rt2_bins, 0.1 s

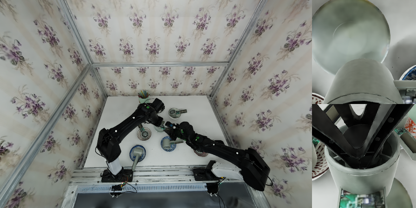R 262 -28 174, 58 67 -46, 81 -53 25, 36. L 296 35 195, 22 -26 -94, -57 -82 9, 31. Camera -122 58 896, 65 -2 -76, -2 -100 1

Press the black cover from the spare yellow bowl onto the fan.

0 128 128 128 128 128 128 255 128 128 128 128 128 128 255
